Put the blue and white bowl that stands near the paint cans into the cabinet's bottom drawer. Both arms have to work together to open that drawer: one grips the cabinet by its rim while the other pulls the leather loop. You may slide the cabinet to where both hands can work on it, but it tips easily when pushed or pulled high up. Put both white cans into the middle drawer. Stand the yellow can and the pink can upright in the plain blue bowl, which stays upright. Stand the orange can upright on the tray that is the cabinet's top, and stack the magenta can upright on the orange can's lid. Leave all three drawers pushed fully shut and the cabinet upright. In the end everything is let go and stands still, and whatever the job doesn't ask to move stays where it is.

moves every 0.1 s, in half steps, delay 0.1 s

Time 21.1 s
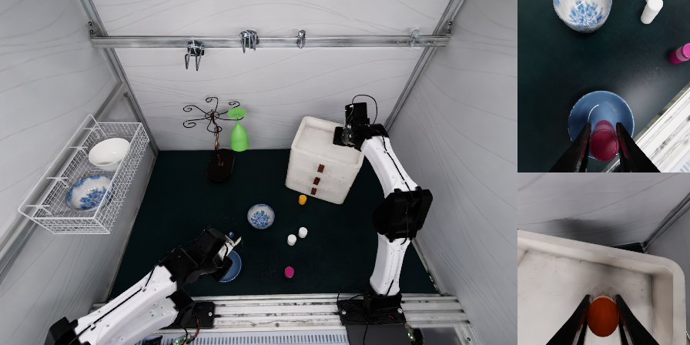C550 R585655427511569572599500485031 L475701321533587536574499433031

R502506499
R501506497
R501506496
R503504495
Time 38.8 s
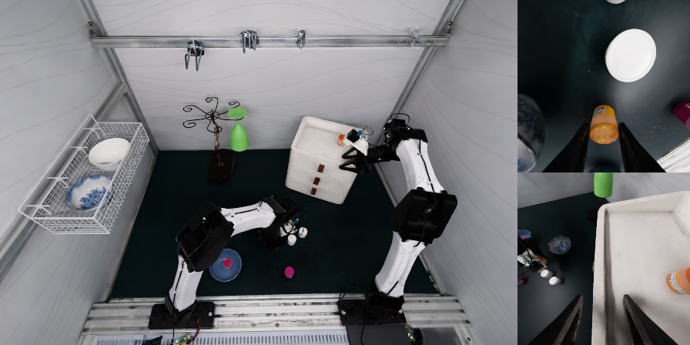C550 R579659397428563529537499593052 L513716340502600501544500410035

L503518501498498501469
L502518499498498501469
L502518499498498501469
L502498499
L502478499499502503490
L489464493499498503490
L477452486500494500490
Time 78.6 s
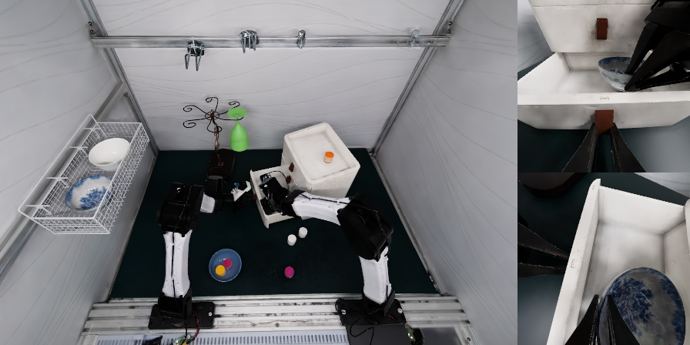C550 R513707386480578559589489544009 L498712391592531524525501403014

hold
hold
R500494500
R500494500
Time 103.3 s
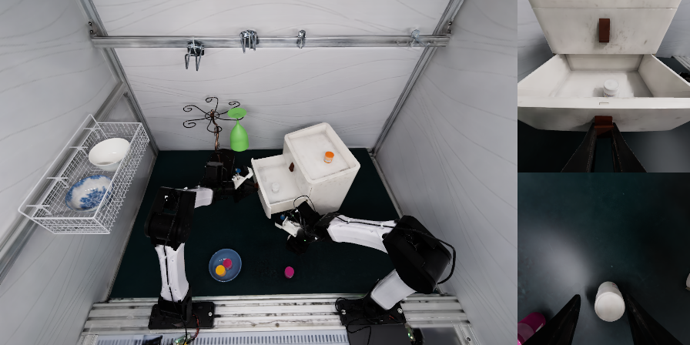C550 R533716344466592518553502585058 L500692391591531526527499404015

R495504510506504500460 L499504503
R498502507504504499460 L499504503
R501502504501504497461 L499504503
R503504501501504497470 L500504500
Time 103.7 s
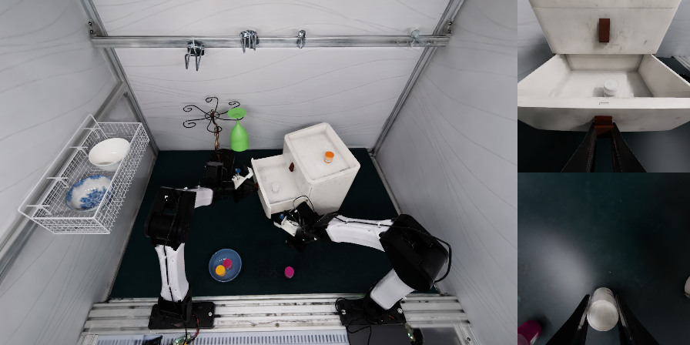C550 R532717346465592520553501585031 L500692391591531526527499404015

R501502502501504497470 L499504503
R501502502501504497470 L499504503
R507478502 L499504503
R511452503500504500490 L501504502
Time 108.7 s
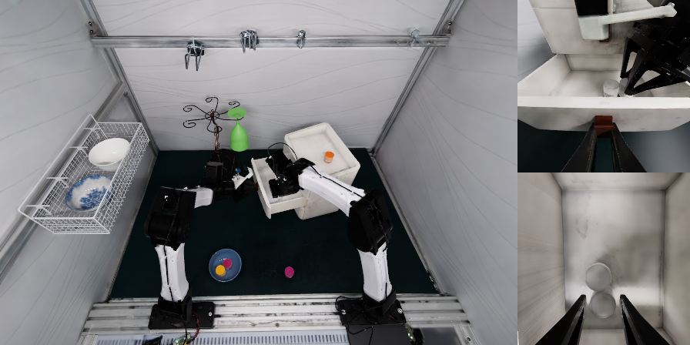C550 R522690387489592538596500529043 L500692391591531526527499404015

R494406454501492502500 L500504500
R486416408504472505500 L519504507
R477408373508450512500 L539504511
R486420347515432521506 L564506518
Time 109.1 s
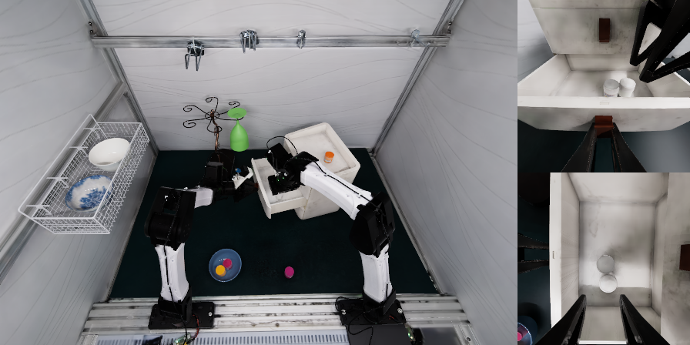C550 R521681381487592537594500535043 L501692392591532526528499404015

R490436346517424528506 L581506523
R500474347520418531507 L589506525
R502498351521412533500 L589508525
R509522355521408535506 L589508525
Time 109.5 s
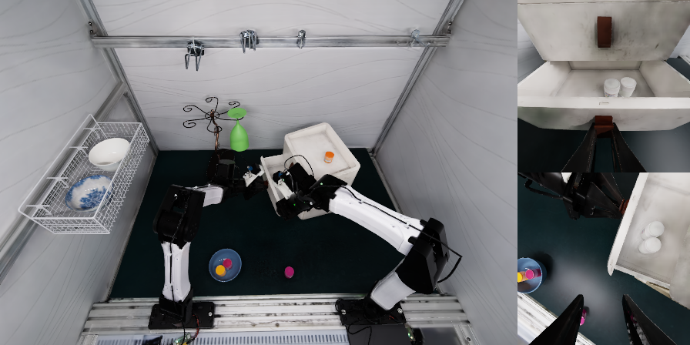C550 R525677354468589533577504564051 L512691395590533527528500404015

R512526362524404537505 L589508523
R516534371525404538500 L584510522496500495500
R521540378525404540500 L579510519496500495500
R520540395522412537500 L568512517496502495500
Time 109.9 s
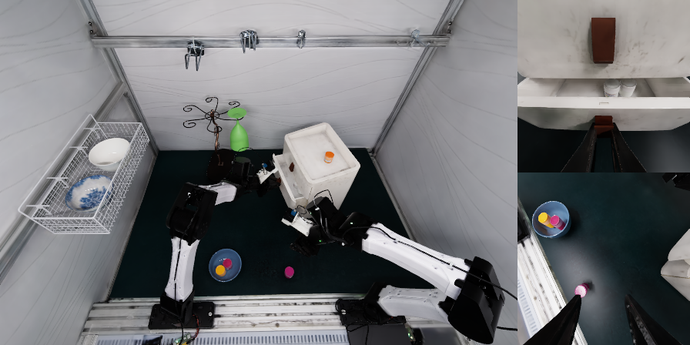C550 R533689331447583519542507590056 L525691398590533527529501404015

R515536407521416535500 L559512513496502495500
R497524430518432532500 L547512509495502497500
R488520447515444529500 L540512506495502497500
R475510466512462524500 L530512503495502497500
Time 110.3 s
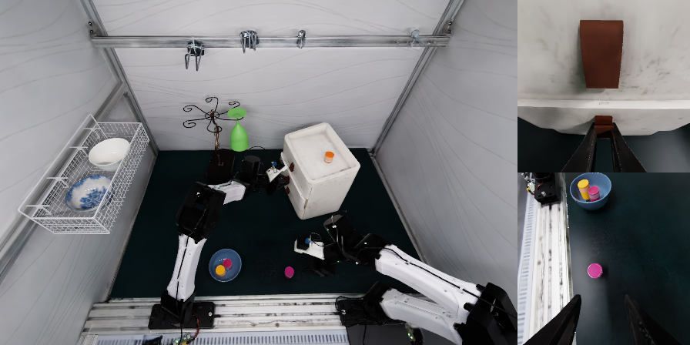C550 R539700318436576503510505599056 L533691401590533528529501404015

R467504481510474520500 L523512501495504497500
R467498489507484517500 L515512500495504497500
R472494492505488515500 L515512500496504495500
R479488494502492512500 L515512500496504495500
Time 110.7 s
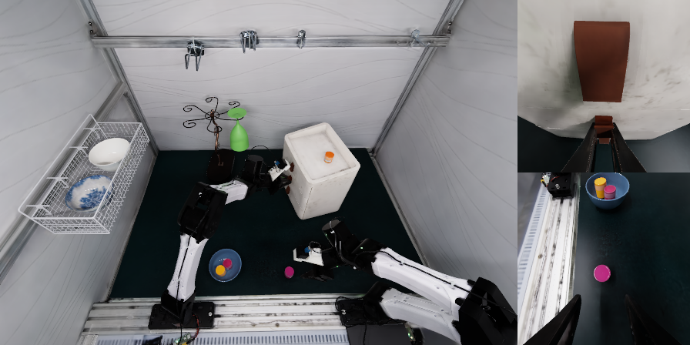C550 R537703316432573500500501600057 L535691401590533528530500404015

R483484493499494511500 L515512500496504495500
R486486490499494511500 L515512500499504496500
R488484489499494509500 L515512500499504496500
R490486487499494509500 L515512500499504496500
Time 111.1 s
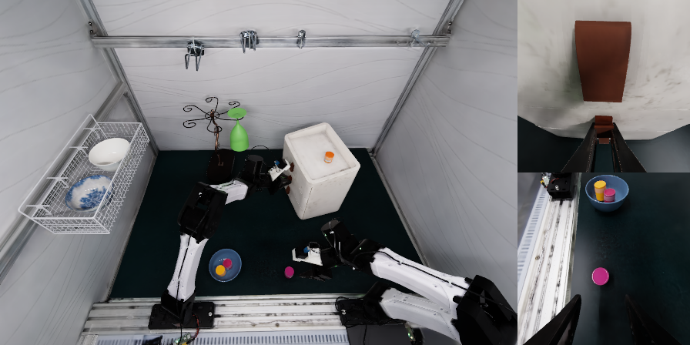C550 R536703316431572500499499600057 L535691401590533528530500404015

R492488488496494508500 L515512500499504496500
R493490492498496507500 L513512500
R496494495 L513512500
R497496499 L513512500
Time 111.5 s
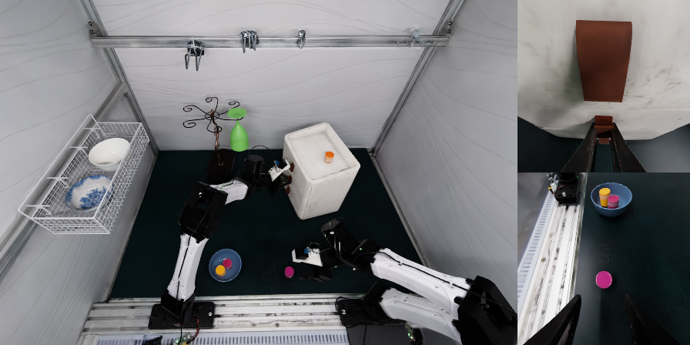C550 R535702315429570498497500600056 L535691401590533527529500404015

L513512500
L513512500
L513512500
L513512500
R487522500 L513512500499504496540
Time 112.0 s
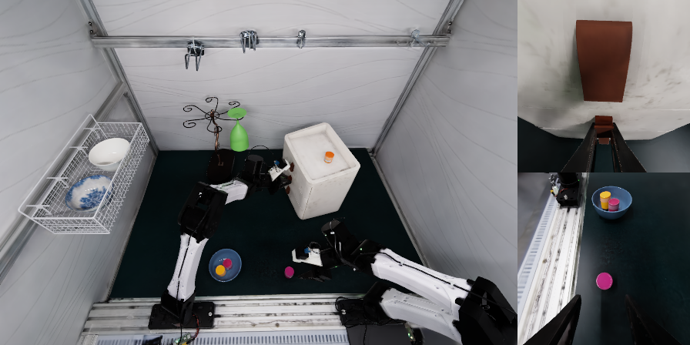C550 R535701315428569498496500600057 L535691401590533527529500404015

R472542498 L513512500499504496540
R458562500 L520506492501508496523
R451568511504504499500 L526470482505514490500
R453548525509508501500 L522440485512514486500
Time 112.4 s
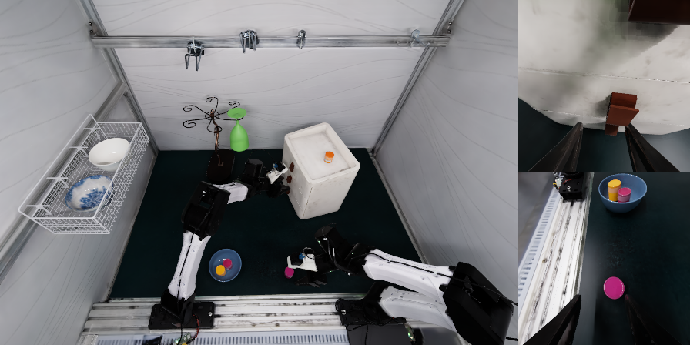C550 R531709311429570492493504600057 L533701404586539531536496407055

R462538525509510503500 L522438485512514486500
R481530514506508500500 L494442481513514488500
R485514519509508501500 L464448478510510491500
R488502523509506501460 L434444470510508493500
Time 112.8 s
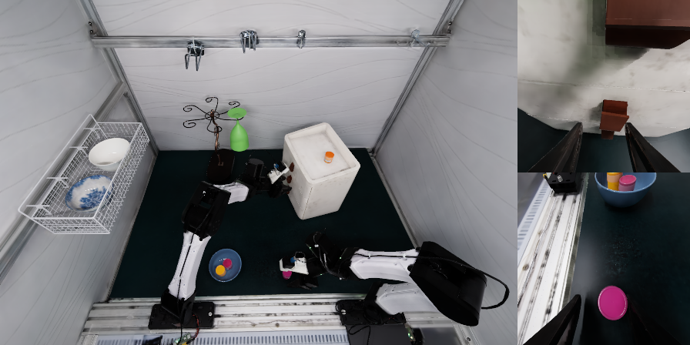C550 R526716312429570493494503600057 L534698402589536528532496405055

R493502519506506500460 L411456469507506496500
R498504513505506496463 L418470478504504499500
R500506513503504497470 L437484480
R500504513503504497470 L468496477
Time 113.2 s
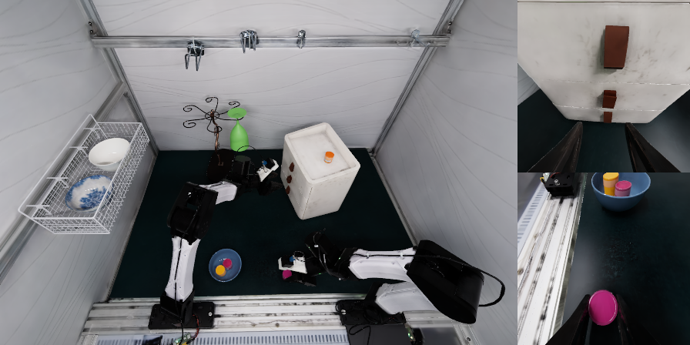C550 R525715313428569495495502600032 L522690401590532530532499405055

R500504513503504497470 L479508473496506501500
R500502513504504499490 L488512474494506502500
R500502513503504497490 L491512478494504502500
R499502511 L494510481
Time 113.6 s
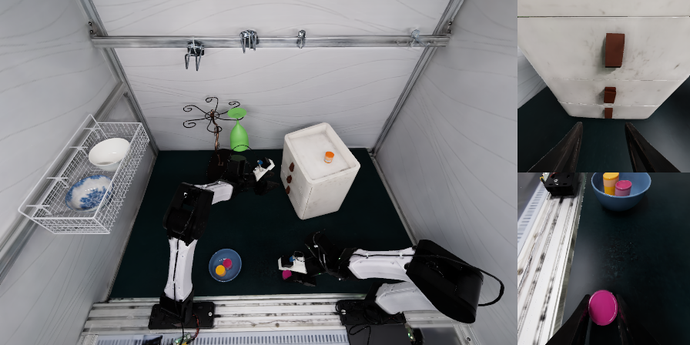C550 R525715313428569495495502600032 L520689400591531529530499405055

R500502508 L492508482
R509480508 L492508482
R517458507 L492508482
R530426522502514499490 L495506485
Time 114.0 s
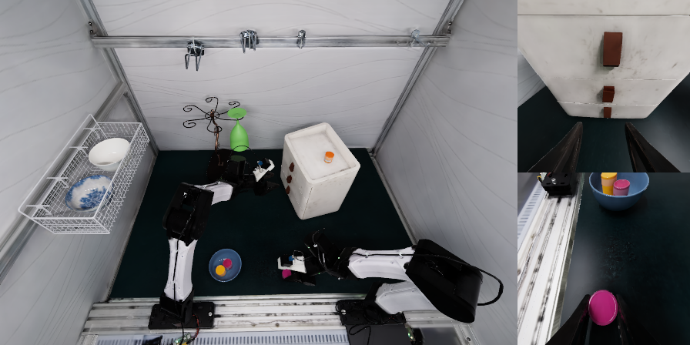C550 R525715314429570497496501600032 L520689399591531528530499405055

R540404534501524502490 L497506490
R557390547498536501490 L497504497
R569386552491544497490 L497504499
R576386556486550496490
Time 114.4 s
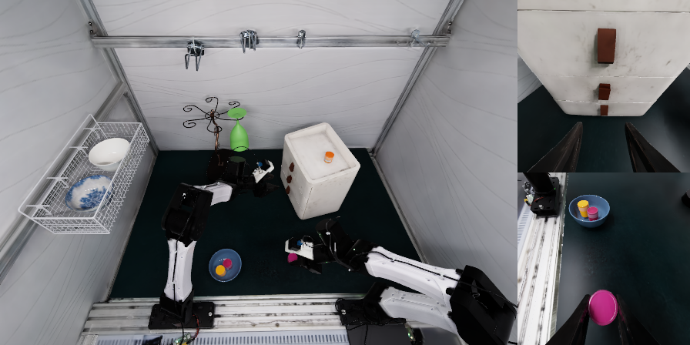C550 R530698324427567514513494599032 L520690397591532527529498404055

R577386553484552495490
R577388551484554497490
R574388550484554497490
R572386555485556500490
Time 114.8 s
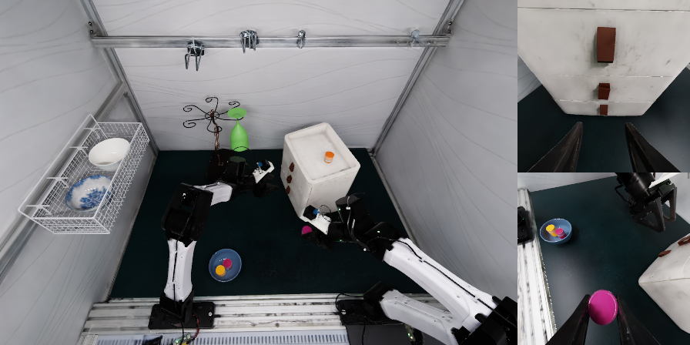C550 R541677339435568535543495590032 L520690397591532526529498404055

R569386560485556500490
R568394571486556502490
R566398578488556502490
R565408589490558501490
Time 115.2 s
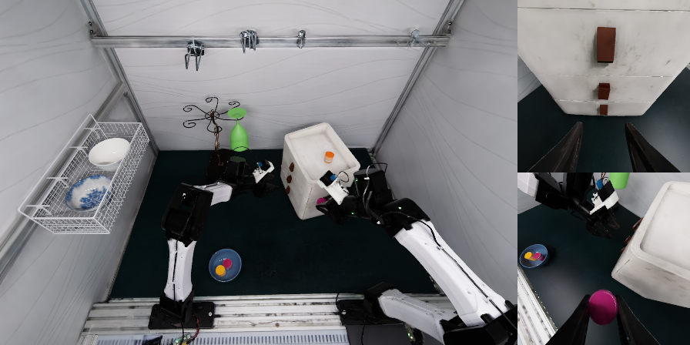C550 R552656354449568552569496573032 L520690397591532526529498404055

R562412598490558503490
R561428607493558504490
R561440615495556504490
R553456603495550504490
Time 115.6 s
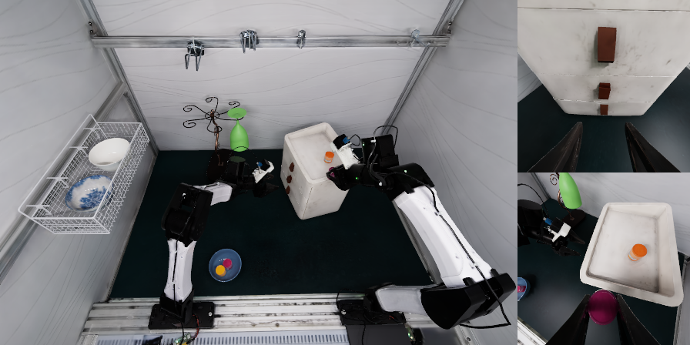C550 R562642374466569564587498548032 L519690397591532527529498404055

R547462590497544503490
R533472559497532503490
R525476534499522504490
R514482512499514504490
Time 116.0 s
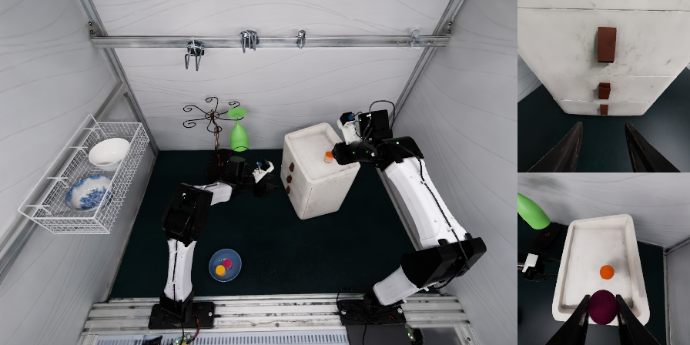C550 R568638391481570569596498528032 L519690397591532527529498404055

R509486501499508504490
R503488497
R501490496
R498490494
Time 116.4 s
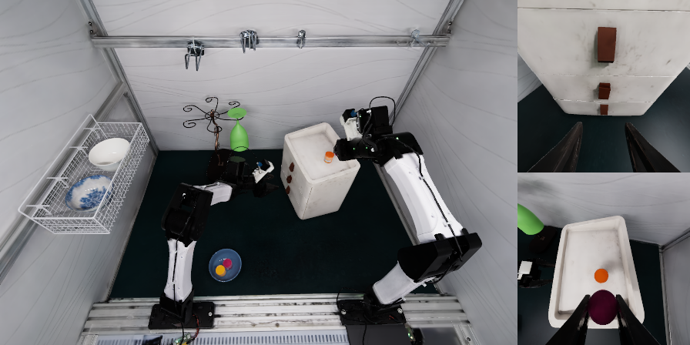C550 R570637392484571569597499524032 L519690397591532527529498404055

R498488494
R497488497
R497492497
R497496497
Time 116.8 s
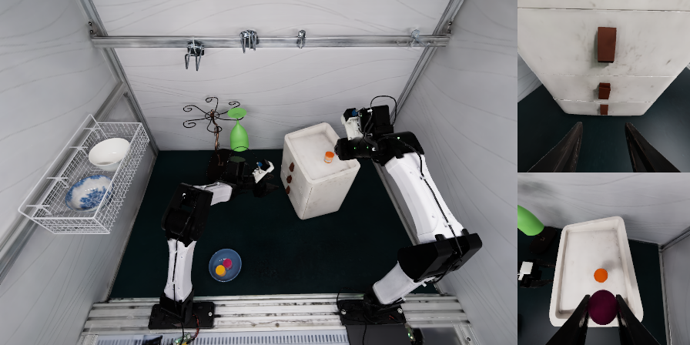C550 R570636392484571569597499523032 L519690397591532527529498404055

R497498497
R497498497
R497498497
R497498497
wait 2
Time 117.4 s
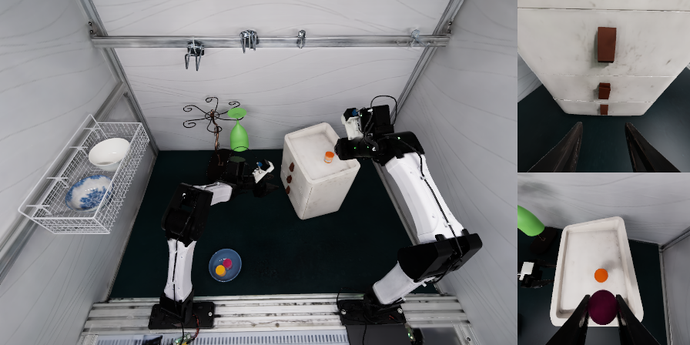C550 R570636392484571569597499523032 L519690397591532527529498404055

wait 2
R496504514
R491510530
R484518549
R479526567
R482536564502498499490
